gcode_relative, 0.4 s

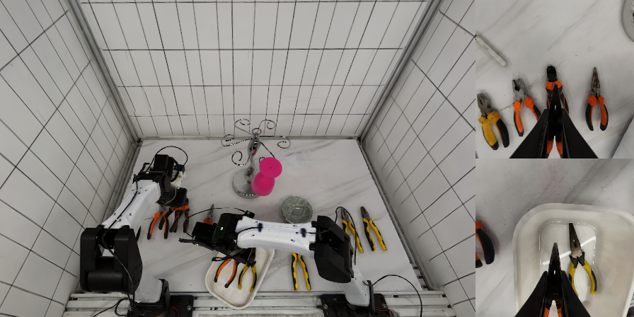R 155 59 80, 23 -13 -96, -47 -88 1, 16. L 323 280 109, 29 -8 -95, -22 -98 2, 17. Camera -132 57 884, 65 0 -76, -1 -100 -1

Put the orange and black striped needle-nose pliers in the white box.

T1 G91 G1 X-0.1 Y-0.5 Z-25.6 A0.0 B-0.1 C0.1 S0.0
T2 G91 G1 X0.0 Y0.0 Z0.0 A0.0 B-0.2 C-0.2 S0.0
